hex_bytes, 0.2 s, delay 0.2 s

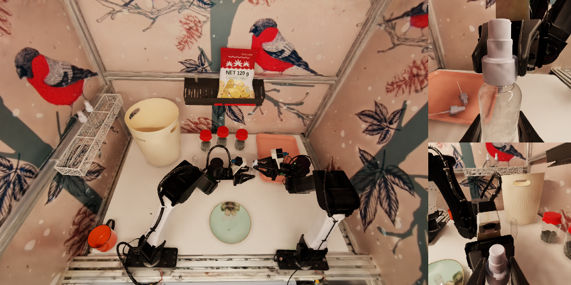R 211 709 490, -99 -4 15, 14 6 99, 25. L 199 777 489, 100 0 6, 6 -1 -100, 35. Camera 916, 2 75 66, 100 -3 0

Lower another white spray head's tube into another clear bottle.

7FF7FE80C7FF7FF8076C98208008047FD80E80FDAD
